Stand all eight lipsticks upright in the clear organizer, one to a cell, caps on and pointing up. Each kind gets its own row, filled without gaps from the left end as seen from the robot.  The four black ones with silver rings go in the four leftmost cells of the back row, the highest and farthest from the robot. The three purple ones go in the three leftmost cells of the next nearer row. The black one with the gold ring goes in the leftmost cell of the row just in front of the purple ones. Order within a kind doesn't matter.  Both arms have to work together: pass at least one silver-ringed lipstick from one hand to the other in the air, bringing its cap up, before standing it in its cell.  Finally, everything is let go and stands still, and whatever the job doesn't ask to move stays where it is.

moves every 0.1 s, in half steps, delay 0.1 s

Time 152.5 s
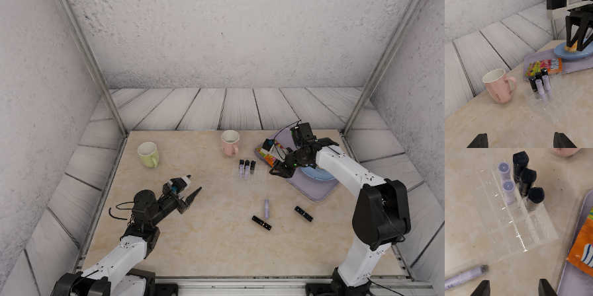C549 R551684384456585528552498585038 L478669360568508573569528433050

R556510441492516487500
R567520432488518485500
R554510444492516487500
R553512449492516487500
R553522446492516487500
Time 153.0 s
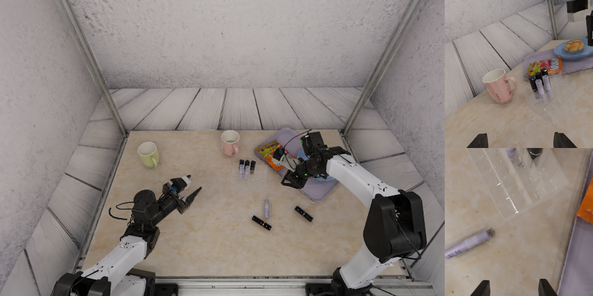C549 R561688374464590526559500581038 L478669360568508573569528433050

R563534434488518485500
R550522449492516487500
R547524454492516487500
R547534454492516487500
R553546446490518486500
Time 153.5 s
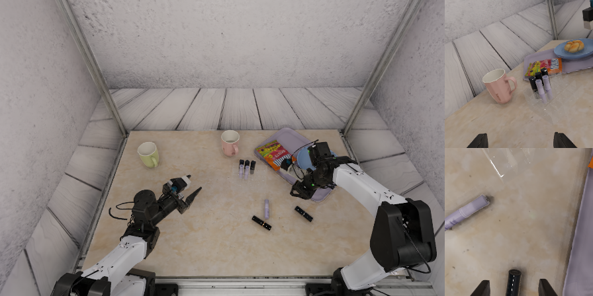C549 R570695366472594522565501576038 L478669360568508573569528433050

R540530462493514488500
R528524476498512489500
R522522486501510491500
R522530481499510490500
R522528481498510492500
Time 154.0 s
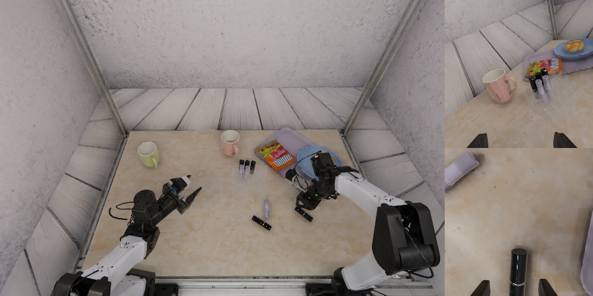C549 R576703359479596517570503571038 L478669360568508573569528433050

R517516489502508494500
R513514494503506495500
R508514496502506497500
R506516494
R506518494
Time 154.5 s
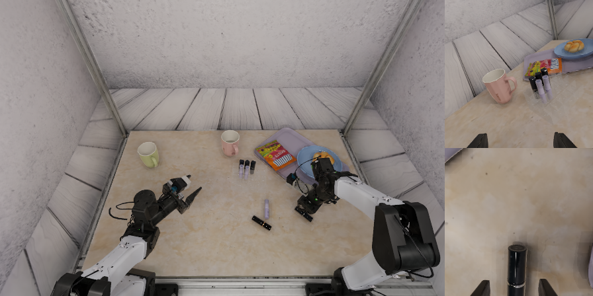C549 R577707358481597518572501570038 L478669360568508573569528433050

R506520494
R504524493
R504520493
R506514492
R506508492
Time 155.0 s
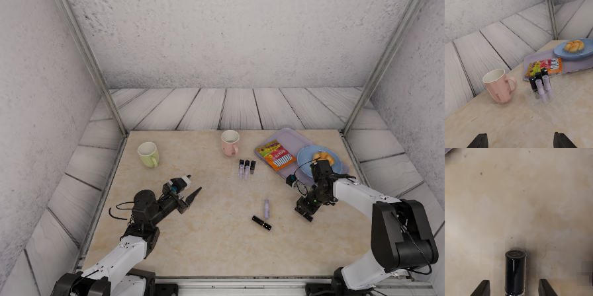C549 R577710359481596519572501569038 L478669360568508573569528433050

R505508489
R505508489
R506508487
R506508487
R506508487496502495500
R506508487496502495500
R506508487496502495500
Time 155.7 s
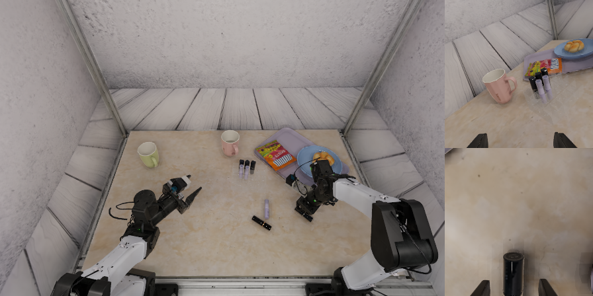C549 R577710359482596519572500569038 L478669360568508573569528433050

R504508486
R504508486
R503506488
R502504489
R502504489
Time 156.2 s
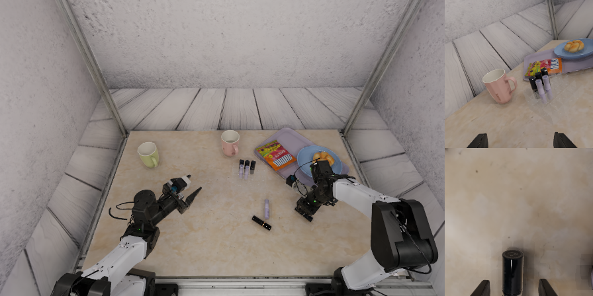C549 R578711359483597519572499569038 L478669360568508573569528433050

R503502492
R502500494
R501498496
R501498496
R501498496
R501498496
R501498496
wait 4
R493514500499498502500 L522488514498508513500
R486532500 L542474528498516525500
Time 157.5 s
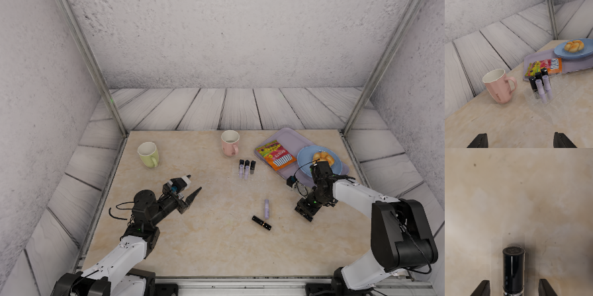C549 R579711358484597518573500568038 L478669360568509573568528433050

R484544499 L561468543500522536500
R484548506497498501500 L570480546498526542500
R490544508 L564512540493524543500
R495536511 L557526533490522541500
R502534504498500499488 L549526528493518536500
